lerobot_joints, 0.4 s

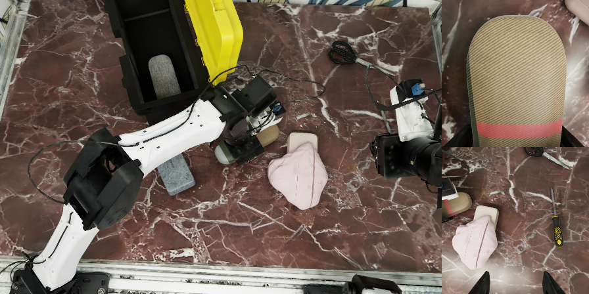R joints -7 65 72 -68 -8 -15, 268 -313 242, 50 9 -86, 17 -98 0, 51. L joints -46 134 109 -52 3 11, 342 -66 20, 11 -18 -98, -85 -53 0, 76. Camera 18 -37 891, 34 2 -94, 5 -100 -1
{"right_j1.pos": -7.4, "right_j2.pos": 64.9, "right_j3.pos": 72.5, "right_j4.pos": -67.7, "right_j5.pos": -8.4, "right_j6.pos": -15.1, "right_grip.pos": 54, "left_j1.pos": -46.4, "left_j2.pos": 134.3, "left_j3.pos": 108.9, "left_j4.pos": -52.1, "left_j5.pos": 2.5, "left_j6.pos": 11.2, "left_grip.pos": 80}

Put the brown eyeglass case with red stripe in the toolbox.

{"right_j1.pos": -7.4, "right_j2.pos": 64.9, "right_j3.pos": 72.5, "right_j4.pos": -67.7, "right_j5.pos": -8.4, "right_j6.pos": -15.1, "right_grip.pos": 54, "left_j1.pos": -46.5, "left_j2.pos": 134.2, "left_j3.pos": 108.3, "left_j4.pos": -51.5, "left_j5.pos": 2.3, "left_j6.pos": 11.2, "left_grip.pos": 47}
